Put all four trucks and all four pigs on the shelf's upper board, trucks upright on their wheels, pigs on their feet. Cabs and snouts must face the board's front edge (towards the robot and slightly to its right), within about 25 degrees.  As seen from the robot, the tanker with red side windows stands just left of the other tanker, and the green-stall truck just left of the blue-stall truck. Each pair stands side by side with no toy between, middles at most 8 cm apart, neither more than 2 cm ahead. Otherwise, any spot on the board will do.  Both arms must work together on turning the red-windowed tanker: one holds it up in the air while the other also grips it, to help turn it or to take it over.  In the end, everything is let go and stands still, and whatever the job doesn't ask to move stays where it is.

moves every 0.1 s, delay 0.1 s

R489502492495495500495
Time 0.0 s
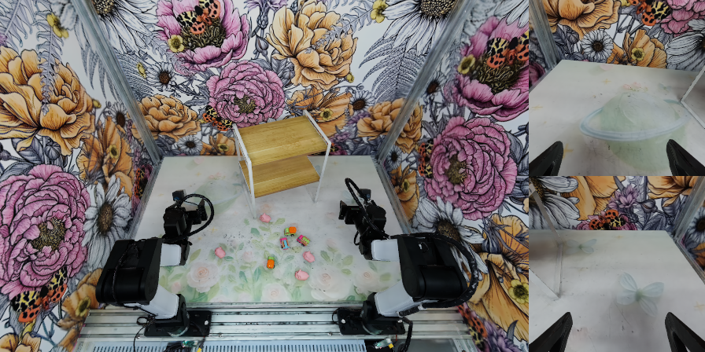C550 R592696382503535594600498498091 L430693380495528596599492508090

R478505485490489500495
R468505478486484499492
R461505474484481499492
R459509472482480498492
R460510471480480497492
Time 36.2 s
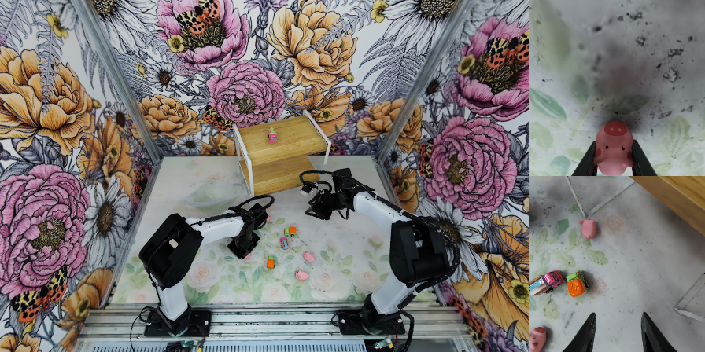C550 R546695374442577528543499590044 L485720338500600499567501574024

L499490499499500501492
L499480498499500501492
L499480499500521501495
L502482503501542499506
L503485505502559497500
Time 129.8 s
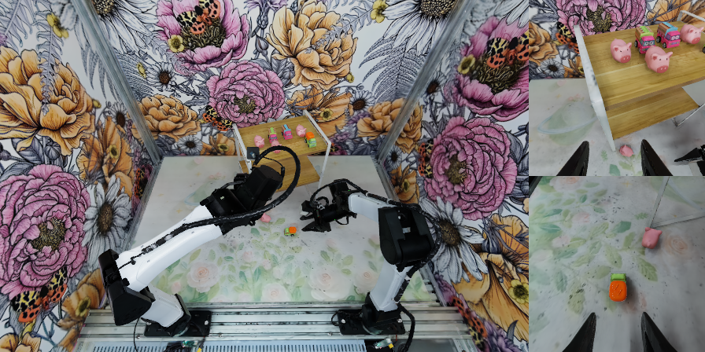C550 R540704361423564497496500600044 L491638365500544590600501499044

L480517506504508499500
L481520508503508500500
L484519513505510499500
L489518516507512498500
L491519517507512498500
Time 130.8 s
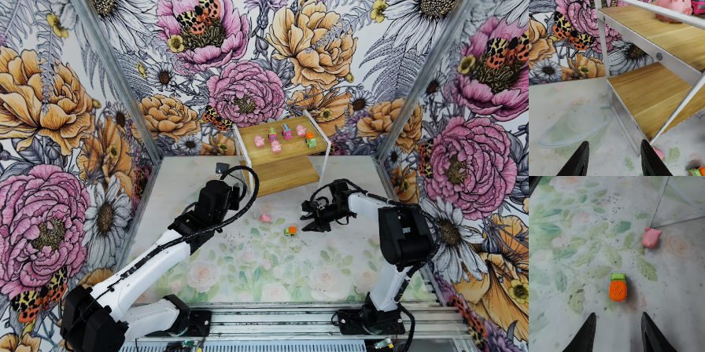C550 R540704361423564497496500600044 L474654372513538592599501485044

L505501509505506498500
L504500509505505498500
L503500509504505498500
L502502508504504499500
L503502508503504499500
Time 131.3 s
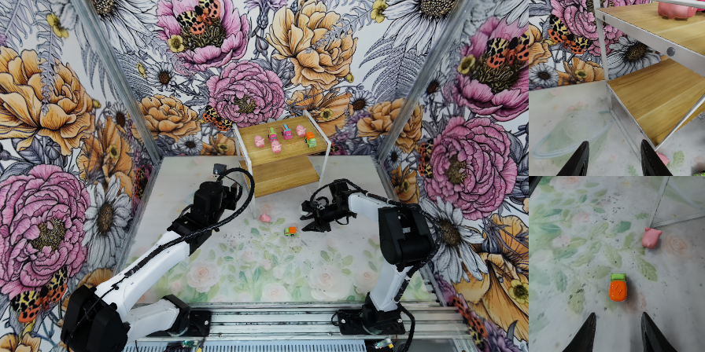C550 R540704361423564497496500600044 L472656374517535592598500482044

L505501506503503499500
L505499505502503499500
L505500504
L505501504
L504501504
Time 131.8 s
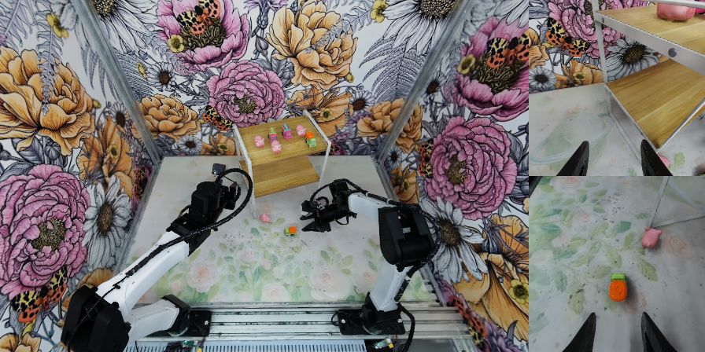C550 R540704361423564497496500600044 L472656375520533592598500479044

L504501504
L503502504
L503503503
L502503502
hold
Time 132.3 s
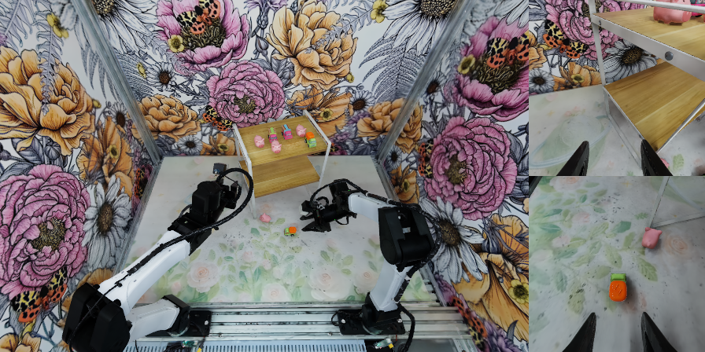C550 R540704361423564497497500600044 L473656376521532592598500478044

hold
hold
R491511501500503500500 L510508493501507500500
R483521501500505500500 L520515487502514500500
R479526502500505500500 L529522480502520500500
R478524506500504500500 L534516477504524499500
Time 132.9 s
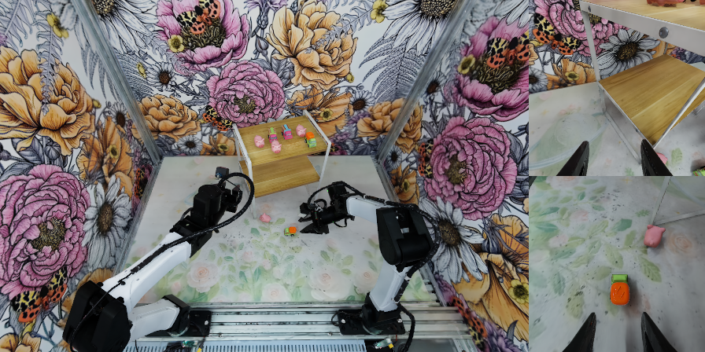C550 R537709359424564498498501600044 L476664374528535590595501470044

R484518511501504501500 L537508475506526497500
R488514510501503501500 L539505474507527496500
R491510506 L539506473507527495500
R492509503 L539507472507528495500
R494507502500501500495 L539509472507528495500
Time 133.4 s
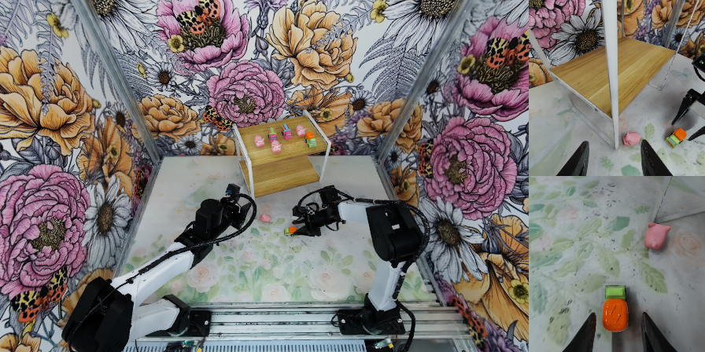C550 R533713362423564500500500600044 L488673365554532578582499443044

R496506501500501500495 L539512472506528496500
R498505500499501500492 L539512471506528496500
R498505500499501500492 L538510470506528496500
R498505499499501500492 L538509471506528495500
R498505499499501500492 L537509471506528495500
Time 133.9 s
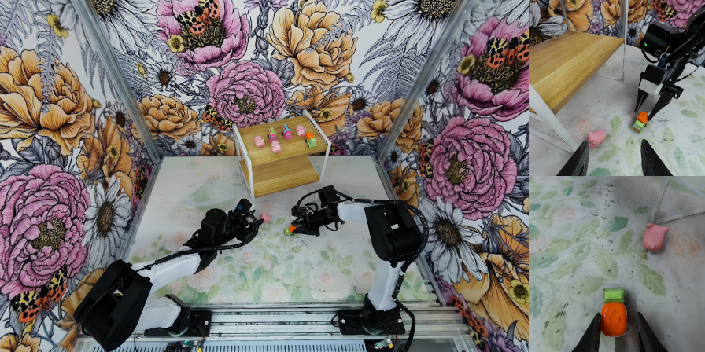C550 R532714362423564501501500600031 L501682356577529557560498420044

R498504499499501500492 L537508474505528495500
R498503500500500500492 L536507475505528495500
R499501500500500500492 L537503480505528495500
R500501500500500500492 L539498486505529494500
R500493500500500500495 L531488492506521494500
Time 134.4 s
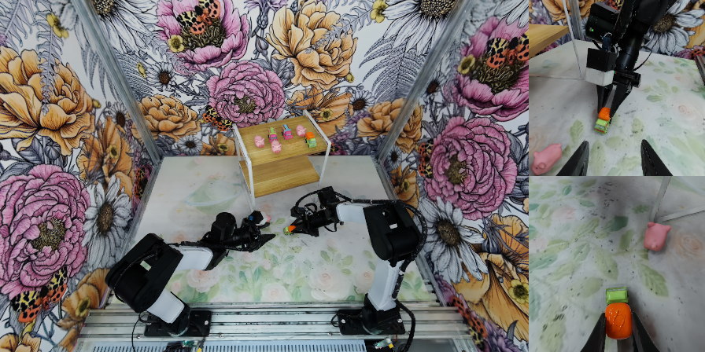C550 R532714362423564501502500600024 L513692348591528530532496405044

R501485499500500500506 L520484494506514494500
R503472494500497500500 L511485493505509496500
R505458489500495500500 L508488495503506497500
R505451490502493501500 L507491497502504498500
R506446487503492502500 L506492499502503498500
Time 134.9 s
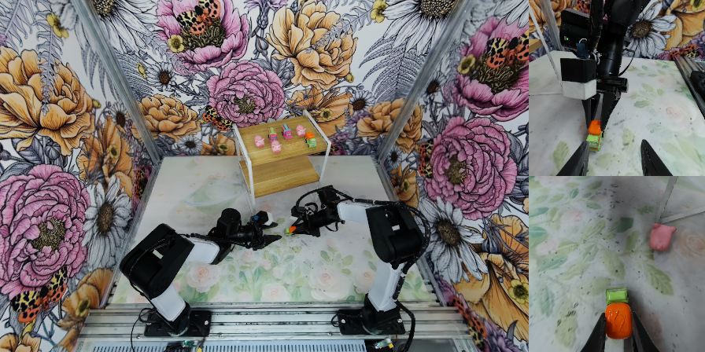C550 R532711360424565498500503600024 L516690347595523522523498403044

R506451482502491502500 L505493500
R507456478500491502500 L504495500
R507459480500492503500 L502499500
R506463483501493503500
R503467484501494504500
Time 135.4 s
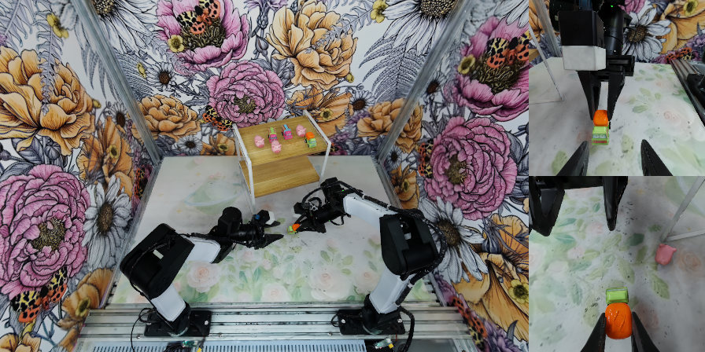C550 R534698355426567491490502599024 L518687347596521520520500402044

R500469486501494504500
R498471488501495504500
R497472490502495505500
R497473491502496505500
R496473490503495505500
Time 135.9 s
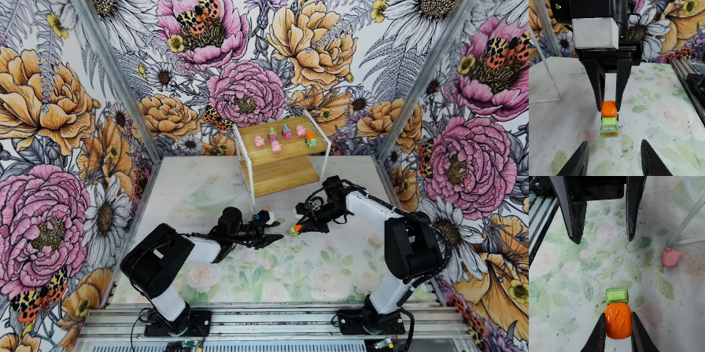C550 R535694352427567488486503599024 L518688347596521519520500402044

R495472491503495505500
R494473492503495505500
R495476494503496505500
R496478495503497505500
R497479495502498505500
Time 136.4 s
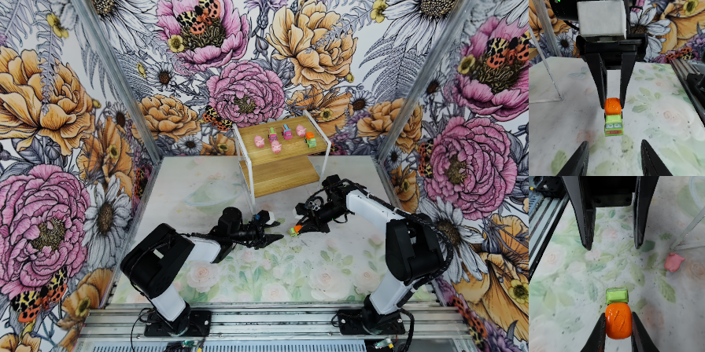C550 R534692351427567486484503599024 L518688347596521519520500402044

R497479496502498505500
R497479496503498505500
R497482497503498505500
R498488498502499503500
R499496499
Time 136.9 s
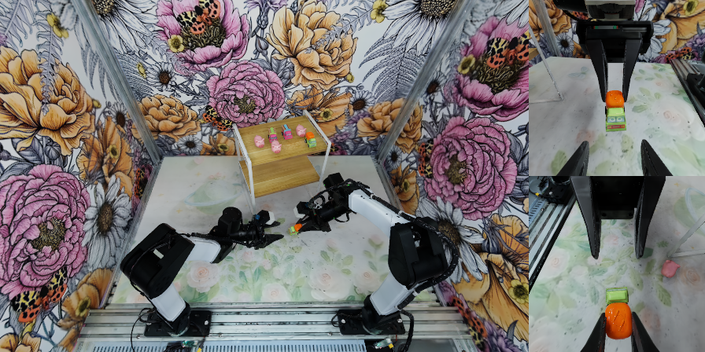C550 R534687350425564487482499598024 L518688347596521519520500402044

hold
hold
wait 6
L509501501499497500500
L516502502499495500500
L521501502500493500500
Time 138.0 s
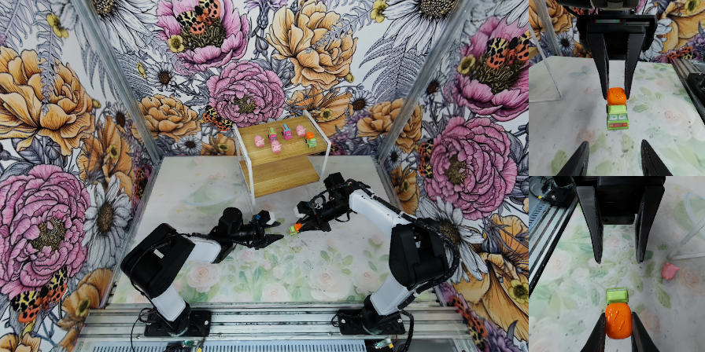C550 R534687349424564486482499598024 L520689347595522520521499402044

L515497505501493499500
L511494509501494498500
L510494510501495497500
L511494509501496498500
L509495506501497498500
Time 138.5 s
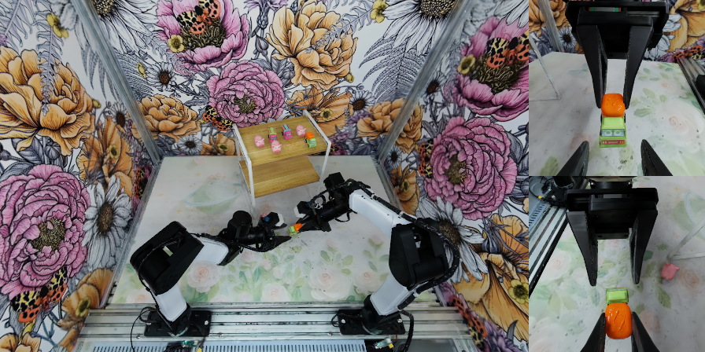C550 R534687349424564486482499598024 L525691347594524524525499403044

L510494504502498498500
L509495505501498498500
L507495504501498498500
L506494504501499497500
L506493503501499497500
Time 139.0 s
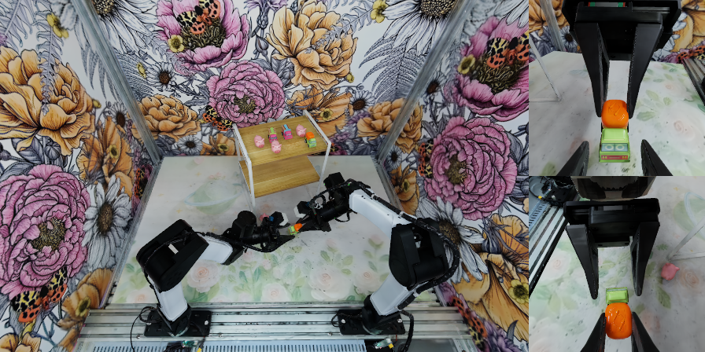C550 R534687349424564486482499598024 L528691348594524526527499404044

L505493503501499497495
L504492502502499497495
L503492502502500497492
L503493502502500498492
L503493501501500498492
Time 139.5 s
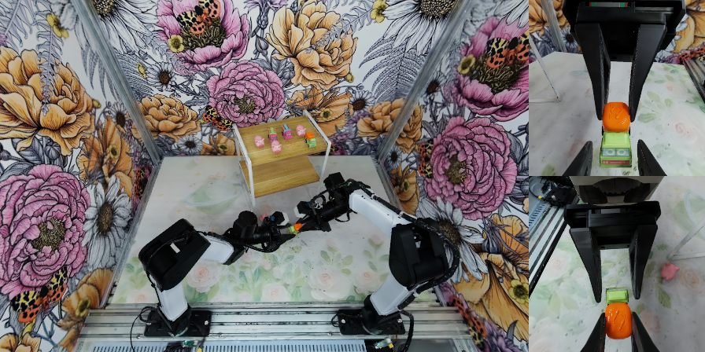C550 R534687349424564486482499598024 L529691349594523527528499404033

L502494501501500498492
L501496500501500499492
L500496501501500499492
L500497501501499499492
L500497501501500499495
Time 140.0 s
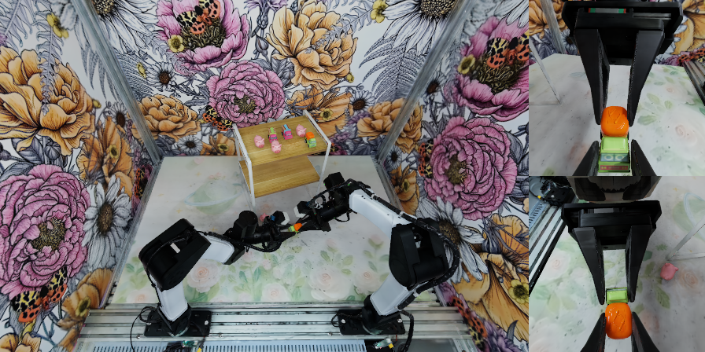C550 R534687350424564487482499598024 L529690349594522526527499404025

L500497501501500499495
L500497501501500499506
L500497501
L500497501
L501497500
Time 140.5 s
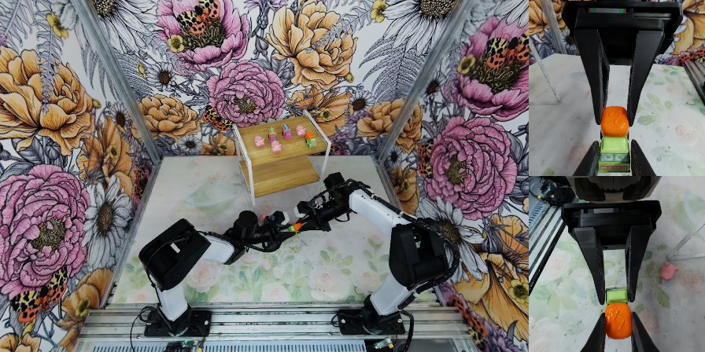C550 R534687350424564487482499598024 L529690349594522526527499404025

L501497500
L501497500
L500497501
L500497501
L500497501
L501497500
L501497500
L501497500
L500497501
L500497500
L501497500
R500501499499500500521 L501498500
R500501499499500500521 L501498500
R500500499500500500513
R500497499 L498510498497500503500
R500496499 L497514497495500504500
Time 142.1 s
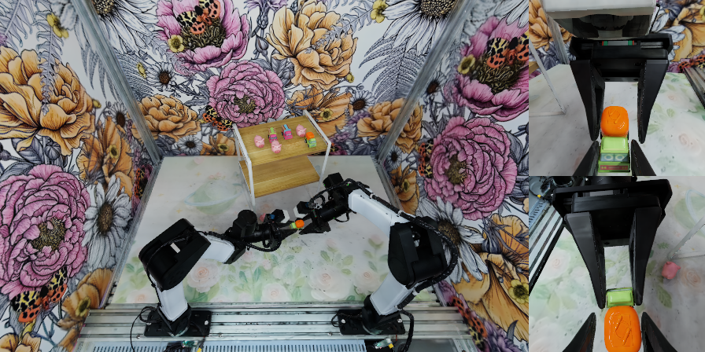C550 R534688350425565486482500598044 L530686350595517527527503404025

R500496499 L497514497495500504500
R505492500 L490513495495500504500
R511487501 L483510493496500504500
R520480505501502501500 L471506491497495503500
R526473511502504502500 L460499491498489502500
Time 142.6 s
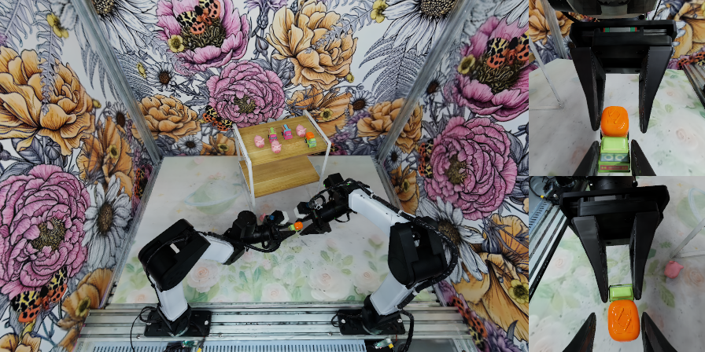C550 R535687349425565485482502598044 L527689348594521528528500404025

R512488516502507504500 L457492497499484501500
R494505517501509506500 L459488504500480500500
R484514514501509506500 L466492509499481500500
R477519518501511508505 L464494512498480501500
R473519526502512509505 L461495514497478502500
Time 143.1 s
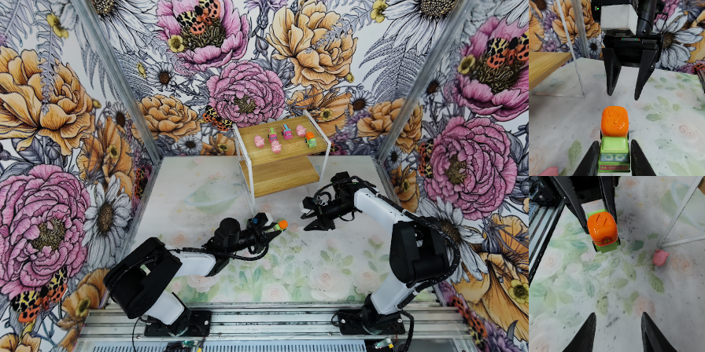C550 R537690354424564493493503600046 L514682348587518545546501411025

R475514527504511509500 L464497512497480502500
R474516531504512509500 L463495513497479501500
R473519533503514510500 L461497516495478502500
R477517529503512509500 L465501514495480503500
R476518532504513509500 L463498516495479502500
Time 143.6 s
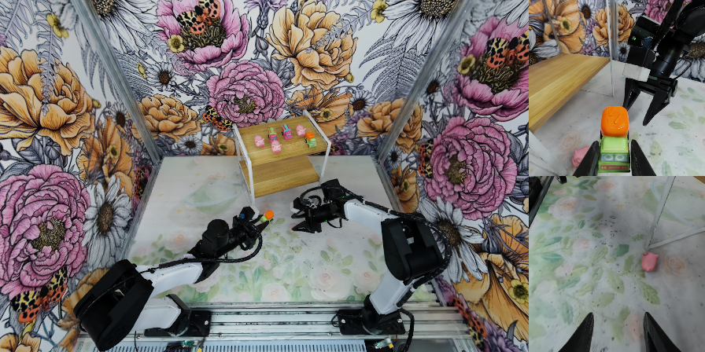C550 R529700360419559503507504600048 L501674353574516565566501425025

R475517536506515508500 L462498518495478503500
R478514533506513507500 L466499516495480502500
R476514532507514508500 L465493519497479502500
R474511533508516509500 L465487523498477501500
R477507529508514508500 L470485522499480501500
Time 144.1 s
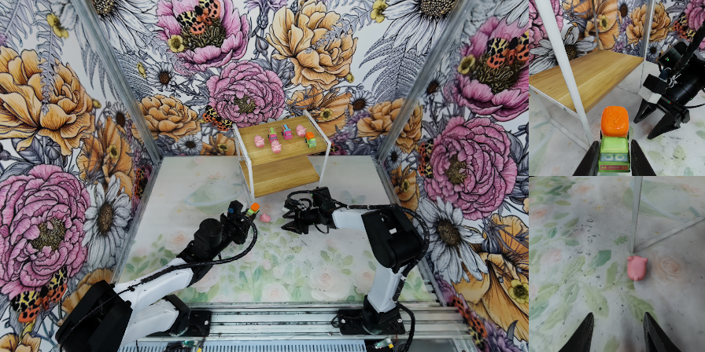C550 R520710367417554516522505597048 L490672358557520580581500442025

R485499523507510506500 L469480524499479500500
R493490521508507505500 L466480526499477500500
R497488517508505504500 L470483522499480500500
R498491513507503503500 L471483523499480500500
R498492510506502503500 L472486522499481501500
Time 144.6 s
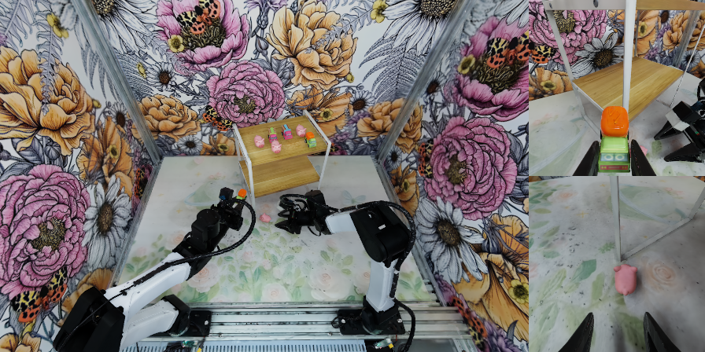C550 R517711371417551523529504596048 L480665366537520591593499462025

R498494509505501502500 L473486523499481501500
R499495507504501502500 L478492518499485501500
R499497505503501501500 L481495515498487501500
R500499504 L483496514498489501500
L485493514499489500500
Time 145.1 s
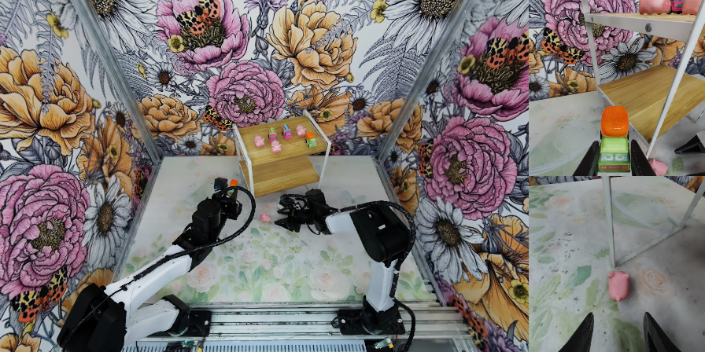C550 R516709373417548526530500595048 L474661372522521595598500478025

L486493513499490500500
L488494511499491500500
L488495510499492500500
L488495509500492501500
L488495509500492501500
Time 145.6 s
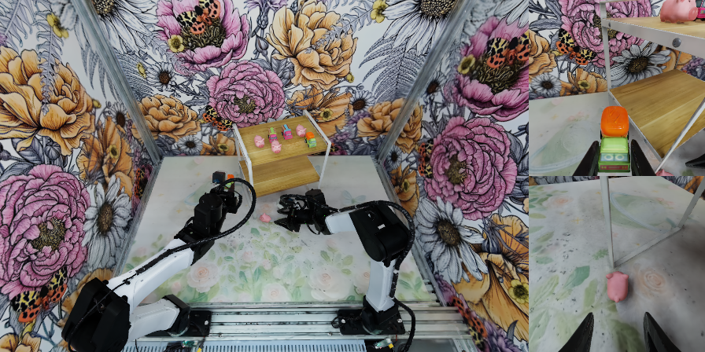C550 R516710373417548527530500595048 L471659375514521597599499486025

L490496508500493501500
L491497506500495500500
L492497505500496500500
L493498504499497500500
L494498503
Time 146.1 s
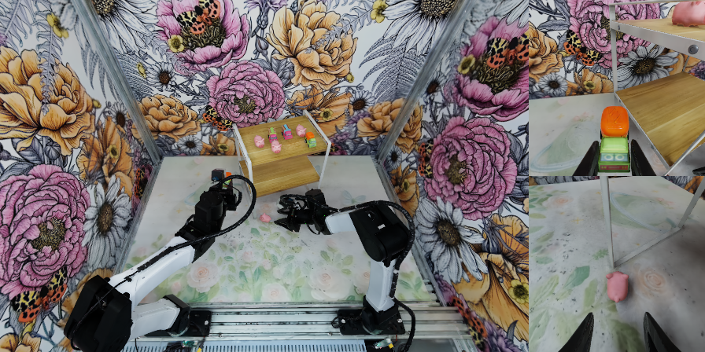C550 R516710373417548527530500595048 L470658377510521597599499490025

L495498503
L496498503
L496498502
L498499501
L498501501
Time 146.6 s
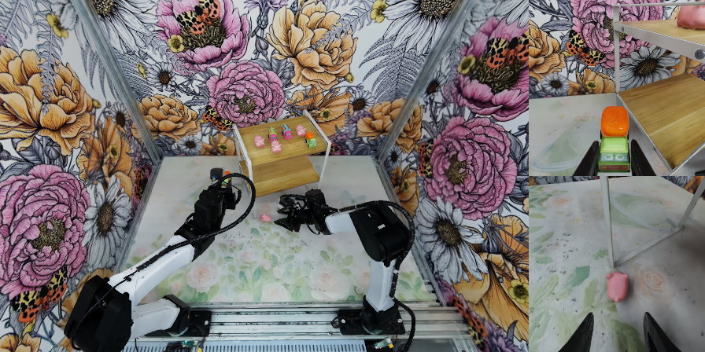C550 R516710373417548527530500595048 L469658377509522597600499491025

hold
hold
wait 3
R491505503 L508492489499498500500
R481511506 L515485478498495500500
R475513509 L519481472497494500500
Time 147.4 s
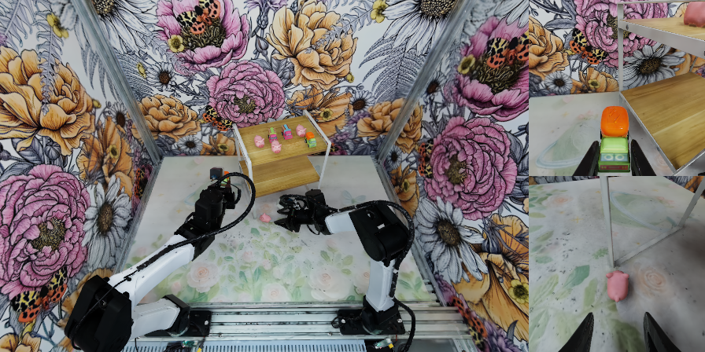C550 R516713373417550526530502595048 L471657376506523597600500493025

R474506512 L519478469497492499500
R477498515504502503500 L515480470496489500500
R479494518505502503500 L515484471495487501500
R484493515505502503500 L508493477495489502500
R486493512504501503500 L510497483494489504500
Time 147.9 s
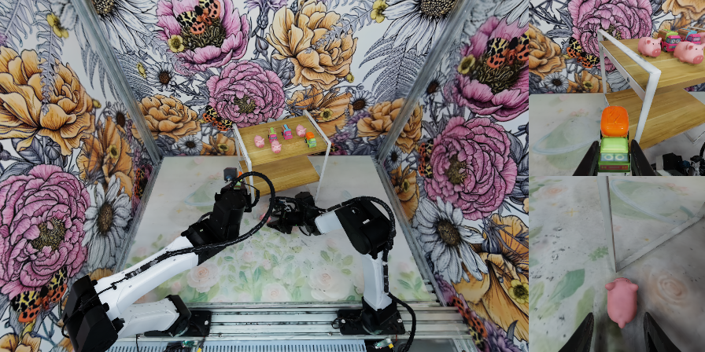C550 R508718375418551525530502595048 L484644365503523597600495498025

R488493510504501503500 L514499485494489505500
R487493510504501503500 L524492484495490504500
R488493509504501503500 L517496486496492504500
R489492509504500503500 L515497492497492504500
R490491509504500503500 L518498497497492505500
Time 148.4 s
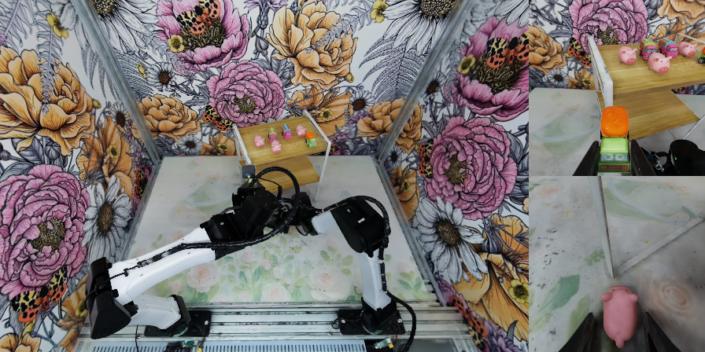C550 R506720375418551525531503595048 L494638361495527596600495507025

R490491509504500503500 L528494499498493505500
R491491507504500502495 L533495502499494505500
R491491507504500502495 L531496506499494506500
R492491507503500502492 L530497509500494506500
R492491506503500502492 L519501505499496507500
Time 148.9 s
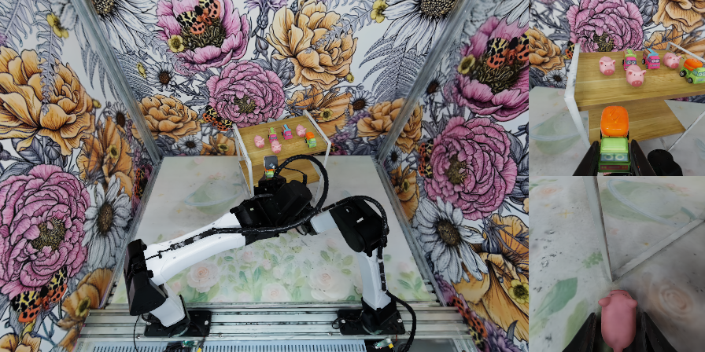C550 R506719376418551526531502595042 L509632365489526596599494513025

R493492506503500502492 L519502507500497507500
R494493505503500502492 L521501511500497507500
R495493505502500502492 L529498517501497506500
R496495504502500502492 L521504512500498507500
R497496503502500501492 L519506514499499508500
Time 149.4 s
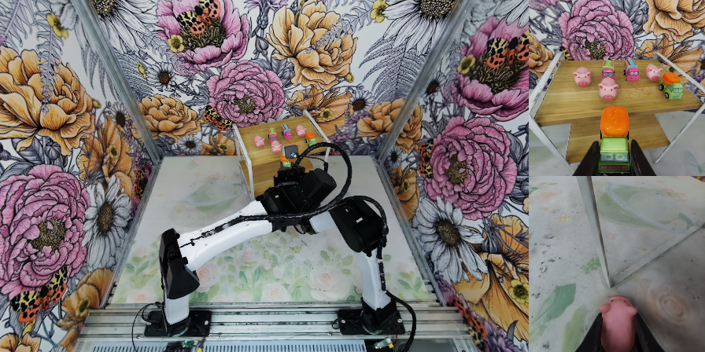C550 R504718377417549527531501595027 L521629372487524596598491515025

R499498501501500501492 L519503518500499509500
R499499500501500501492 L522499522501499508500
R500499500500500500492 L516500525500499509500
R500500499500500500492 L511500527499499509500
R501501499500500500495 L505501518499499509500
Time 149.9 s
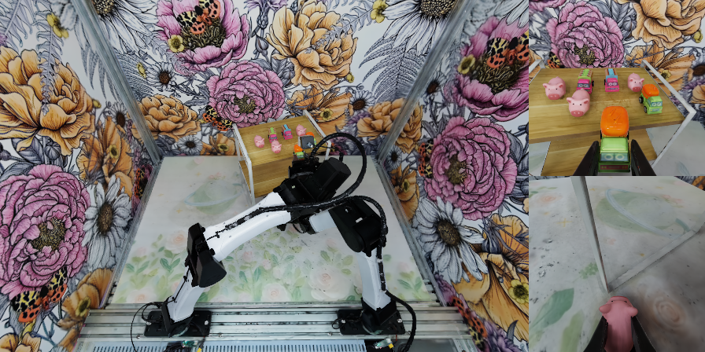C550 R504717378417548527531500595021 L530626381486520597598491516025

R501501499500500500506 L501506509498500509500
R506497497 L500512500496501510500
R511492495 L502512499496502509500
R522488489499495499500 L502512499496501508500
R530481483500490500500 L502511499497501507500
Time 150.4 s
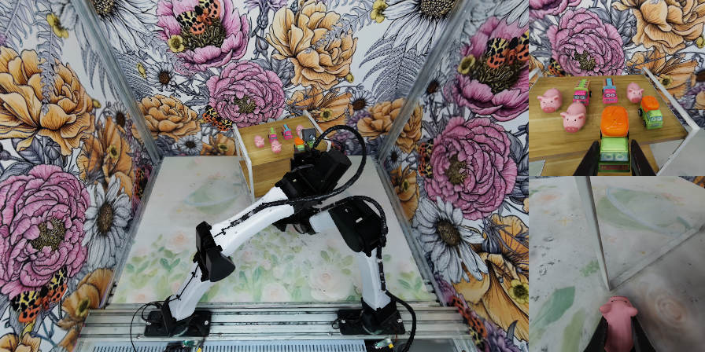C550 R505718376417549526530501595021 L529625383485520597598494517025

R531477475501482500500 L502510499497501506500
R526480466501476500500 L502509499498501504500
R516486453500471500500 L502508499498501503500
R510490447498470500500 L503507499
R506489456498476501500 L502505499
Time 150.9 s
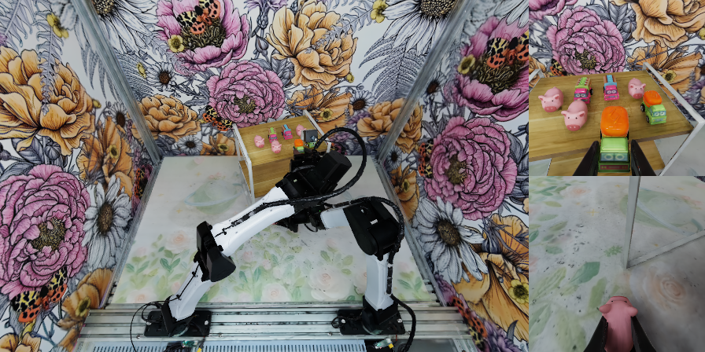C550 R513714367414551507508500600021 L529627383484521596599499516025

R505485462499479503500 L502504500
R504483467499482503500 L501503500
R504482469499483503500
R503483472499484503500
R503484478499488503500
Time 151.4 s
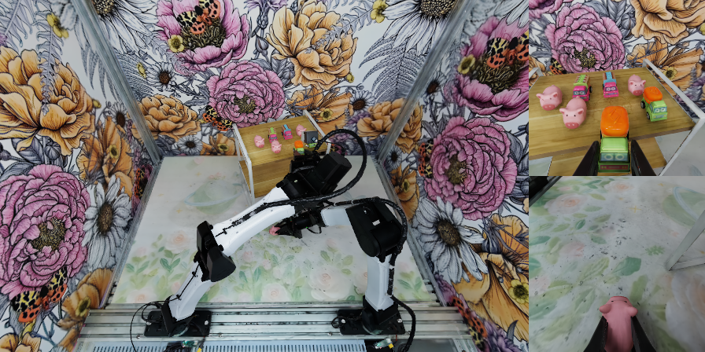C550 R514714358415551490488500599021 L529628383484522596599500516025

R504488480498489503500
R504490481497489503500
R503492482497489503500
R503496481496489503500
R504501479494489502500 L500498500
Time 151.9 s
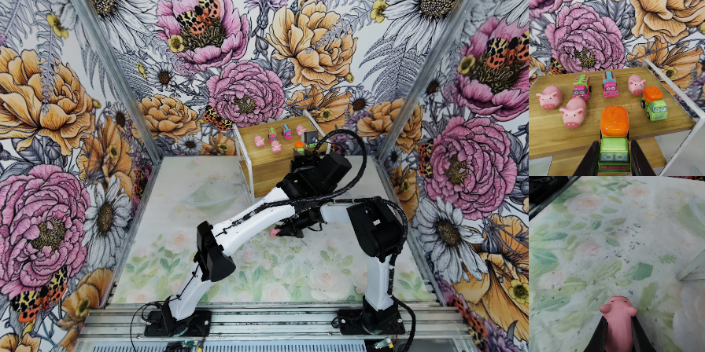C550 R514711356416551483477495597021 L529628383484522596599501516025

R504504478493489502500
R504502481493492502500 L500498500
R503498483493494502500
R503496485493496502500 L500498500
R502496487493497502500
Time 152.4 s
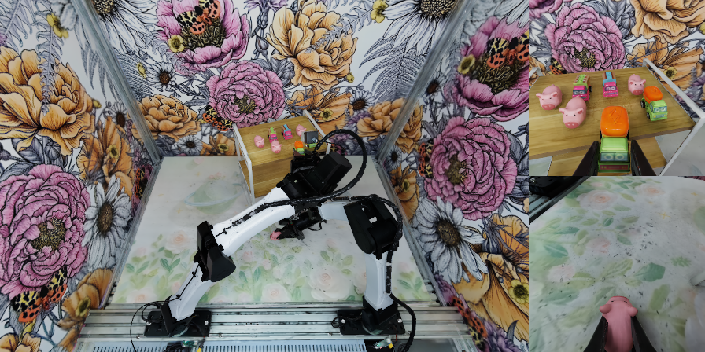C550 R515713354418552477470496595021 L529628383484522596599501516025

R502496487493498502500
R502496487493498502500 L500498500
R502497489494498502500
R502498491495499501500
R502500494496500500500
